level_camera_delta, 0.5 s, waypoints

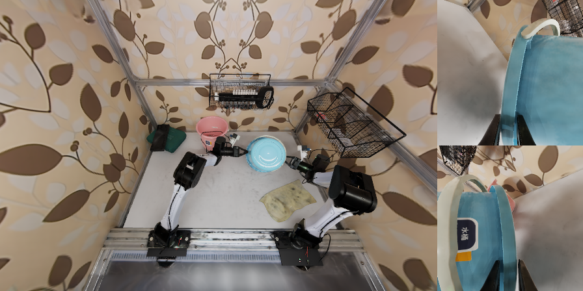R 385 671 451, -77 10 63, 48 74 47, 17. L 169 684 504, 99 13 7, 14 -80 -59, 17. Camera 798, 0 78 63, 100 0 0

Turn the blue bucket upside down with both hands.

R518542507449513519498 L526526507453481508498
